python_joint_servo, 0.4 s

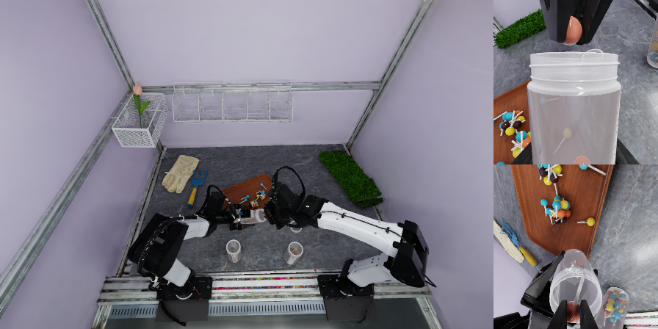R joints 53 82 64 -37 1 108, 228 -6 154, 36 44 -82, -72 -43 -54, 13. L joints -25 88 27 24 49 50, 246 48 82, 16 -90 -40, -95 -3 -31, 55. Camera -130 74 894, 64 -1 -77, -2 -100 0
right.servo_j([0.930, 1.438, 1.112, -0.639, 0.023, 1.881])
right.gripper.move(0.013)
left.servo_j([-0.434, 1.541, 0.480, 0.412, 0.847, 0.874])
left.gripper.move(0.055)

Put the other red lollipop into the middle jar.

right.servo_j([0.935, 1.442, 1.102, -0.596, 0.026, 1.884])
right.gripper.move(0.007)
left.gripper.move(0.040)
